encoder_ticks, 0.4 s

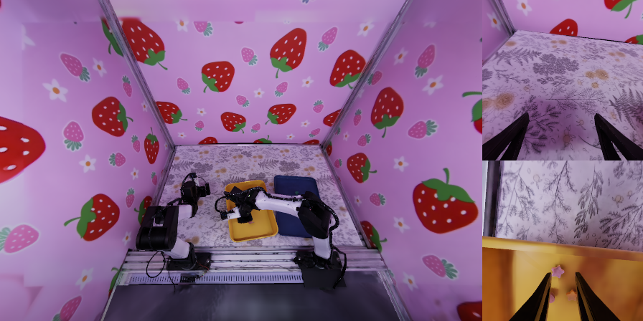R joints 60 114 81 -45 -11 -46, 189 68 43, -4 27 -96, 96 26 3, 35. L joints 0 89 24 34 -1 -5, 383 305 64, 86 1 -51, 5 -100 7, 93. Camera -105 60 889, 63 0 -78, -1 -100 0
2729,3350,2972,1539,1927,1526,35,2050,3056,2326,2433,2037,1997,93

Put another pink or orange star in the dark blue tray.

2733,3378,2957,1543,1929,1537,36,2050,3056,2326,2433,2037,1997,93
